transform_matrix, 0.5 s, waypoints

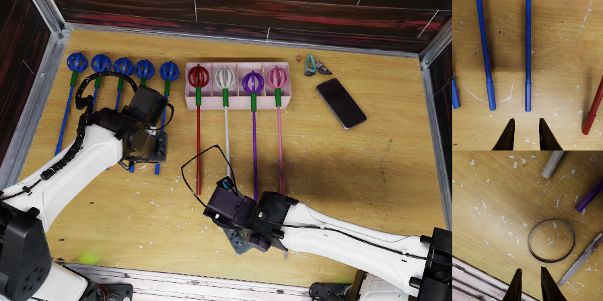R 143 -51 81, 14 7 -99, 50 -86 1, 21. L 327 173 91, 27 -1 -96, -4 -100 0, 26. Camera 1 6 846, 40 -2 -92, 0 -100 2
right matrix: 0.853 0.502 0.144 0.143 0.497 -0.865 0.069 -0.051 0.159 0.013 -0.987 0.081; gripper: 0.021
left matrix: 0.963 -0.045 0.265 0.327 -0.044 -0.999 -0.008 0.173 0.265 -0.004 -0.964 0.091; gripper: 0.026

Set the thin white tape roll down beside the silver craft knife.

right matrix: 0.852 0.502 0.145 0.144 0.497 -0.865 0.073 -0.049 0.162 0.010 -0.987 0.090; gripper: 0.022
left matrix: 0.963 -0.050 0.265 0.327 -0.048 -0.999 -0.015 0.173 0.265 0.001 -0.964 0.091; gripper: 0.027
